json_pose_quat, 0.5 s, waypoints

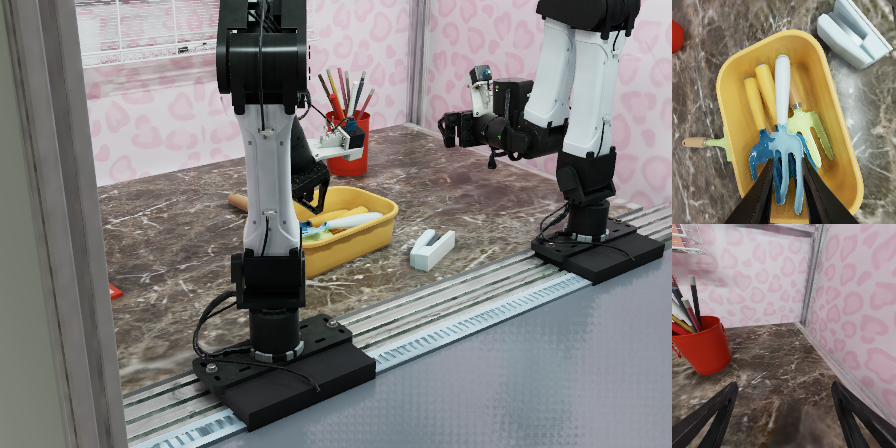R 348 -360 129, 95 -29 -13, -28 -96 4, 97. L 224 95 104, 16 -45 -88, -97 10 -23, 28. Camera -725 739 562, 74 -54 -40, -59 -81 1
{"right": {"position": [0.348, -0.360, 0.129], "rotation": [0.109, 0.746, -0.096, 0.650], "gripper": 0.097}, "left": {"position": [0.224, 0.095, 0.104], "rotation": [0.086, 0.629, -0.738, 0.230], "gripper": 0.028}}

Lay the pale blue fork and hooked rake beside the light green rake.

{"left": {"position": [0.244, 0.051, 0.047], "rotation": [0.092, 0.621, -0.744, 0.230], "gripper": 0.027}}
